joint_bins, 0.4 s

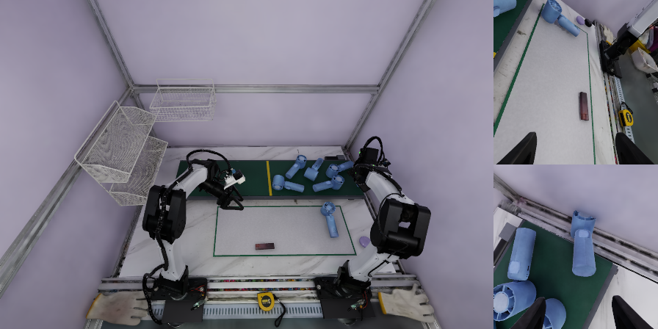R joints -17 98 73 -31 18 43, 405 -469 142, 42 -45 -79, -86 -48 -19, 63. L joints -14 110 82 -72 63 61, 280 79 157, -30 -84 -45, -83 0 56, 68. Camera -118 64 894, 63 -1 -78, -1 -100 1

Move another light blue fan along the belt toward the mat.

126 134 127 135 128 129 176 128 128 128 128 128 128 185
